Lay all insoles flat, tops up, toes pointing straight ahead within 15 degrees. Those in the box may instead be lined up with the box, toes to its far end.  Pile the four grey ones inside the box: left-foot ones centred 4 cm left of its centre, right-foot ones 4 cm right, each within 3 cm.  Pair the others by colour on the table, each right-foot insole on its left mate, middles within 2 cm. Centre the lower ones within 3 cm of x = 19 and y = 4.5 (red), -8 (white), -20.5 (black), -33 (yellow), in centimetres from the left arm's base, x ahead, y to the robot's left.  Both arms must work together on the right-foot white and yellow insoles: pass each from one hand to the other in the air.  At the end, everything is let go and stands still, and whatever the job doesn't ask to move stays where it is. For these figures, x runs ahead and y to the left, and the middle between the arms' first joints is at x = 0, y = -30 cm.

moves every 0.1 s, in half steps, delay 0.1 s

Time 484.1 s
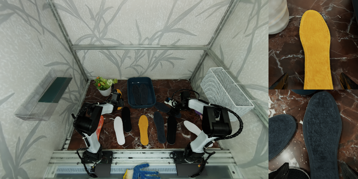C550 R572709364458587526555502583084 L456709387494574567600500510081

R506496525509492509500 L508496530508494502500
R507500523509492509500 L508498530508496502500
R507498523509494509500 L507496528508496502500
R504492520510496507500 L505492527508496502500
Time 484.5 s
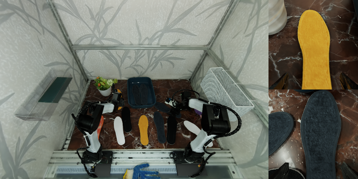C550 R573711365456586526552502585084 L457710389494574567599500510081

R502488519508496506500 L505490522508496502500
R500486518508498506500 L505488522508496502500
R499488515505498507500 L504490520508496502500
R499488515505500507500 L502490519508496502500
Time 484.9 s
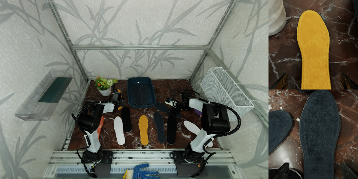C550 R573711366456586526551501586084 L457710390493573568599500510081

R499488515505500507500 L501492516506496501500
R500490513506500505500 L499492511504496500500
R500492509 L499496506
R500496504
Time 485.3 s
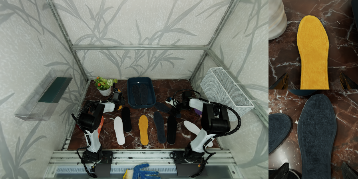C550 R573710367453584528551500586084 L457709392492571570599499512081

hold
hold
hold
hold
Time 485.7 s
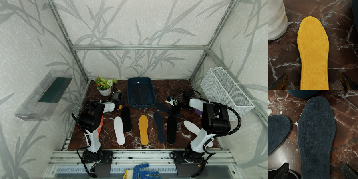C550 R573709367453583528551500586084 L457709392492571570599499512081

R501518503 L501520498
R499534506 L502538496500502500500
R499538506 L502544496
R499536502 L502542492
R499526497 L500528491
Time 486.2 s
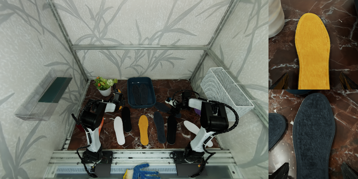C550 R573713370453583529551499586084 L458714392492571570599499512081

R499524493 L499520493
R499524488 L499518493
R498524486 L498522490
R498526486 L497526488
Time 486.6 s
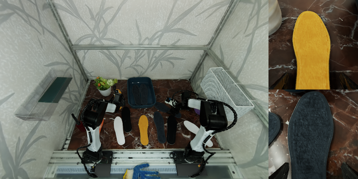C550 R573715371453583530551498586084 L458715393492570571599499512081

R499526484 L496528485
R499524484 L495526487
R499520484 L497522488
R499516484 L496522485
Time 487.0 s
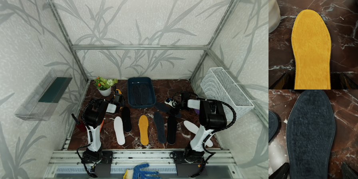C550 R573716371453583530551498586084 L458716394492569572599498512081

R499518484494500499500 L495522482494502504500
R499518484494500499500 L496524480494502504500
R499518484494500499500 L496524480494502504500
R500518482494500499462 L496524480492502503461
